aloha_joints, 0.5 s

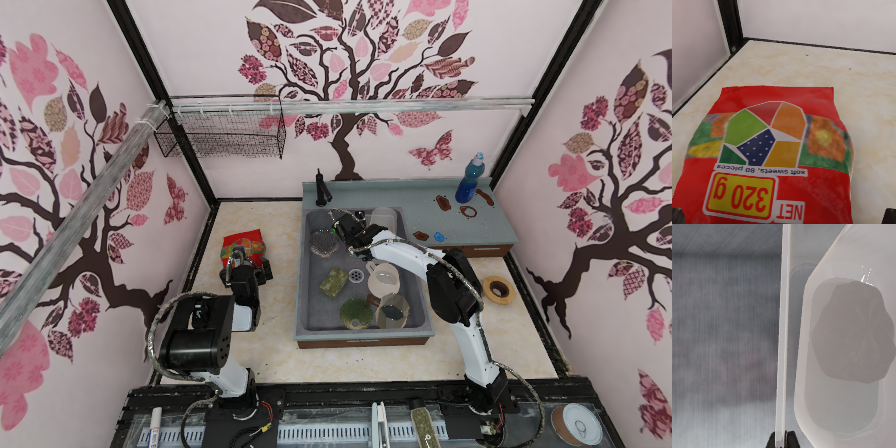R joints 41 127 103 -44 29 35, 441 -36 82, 57 -16 -81, -6 -99 15, 3. L joints 0 92 20 52 -15 -4, 384 354 86, 90 29 -32, 29 -96 -4, 95. Camera -126 62 885, 64 -1 -77, -2 -100 -1
[0.008, 1.603, 0.354, 0.905, -0.267, -0.067, 1.00, 0.707, 2.212, 1.795, -0.767, 0.512, 0.613, 0.03]

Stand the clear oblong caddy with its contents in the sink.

[0.008, 1.603, 0.354, 0.905, -0.267, -0.067, 1.00, 0.709, 2.223, 1.799, -0.792, 0.538, 0.632, 0.00]
